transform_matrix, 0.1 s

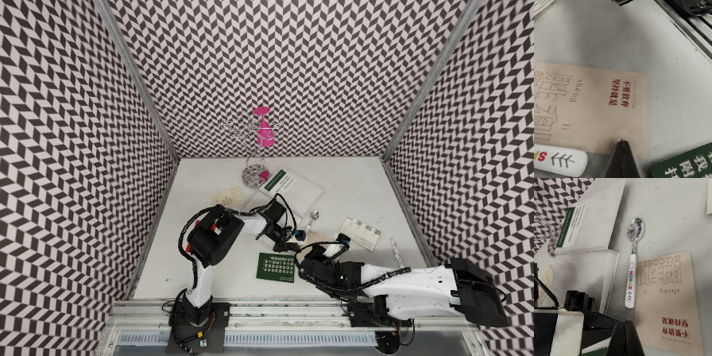R 194 -102 111, 83 7 -56, -32 -76 -57, 0. L 216 -48 20, -34 -74 -58, -93 37 6, 0. Camera -108 61 881, 63 1 -78, 0 -100 -1
right matrix: 0.461 -0.317 0.829 0.194 -0.649 -0.757 0.071 -0.102 0.605 -0.571 -0.555 0.111; gripper: 0.000
left matrix: -0.171 -0.926 -0.335 0.216 -0.554 0.372 -0.745 -0.048 0.815 0.058 -0.577 0.020; gripper: 0.000

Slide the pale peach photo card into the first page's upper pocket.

right matrix: 0.474 -0.328 0.817 0.192 -0.614 -0.789 0.039 -0.108 0.632 -0.520 -0.575 0.107
left matrix: -0.202 -0.927 -0.316 0.222 -0.526 0.375 -0.763 -0.047 0.826 0.012 -0.563 0.041
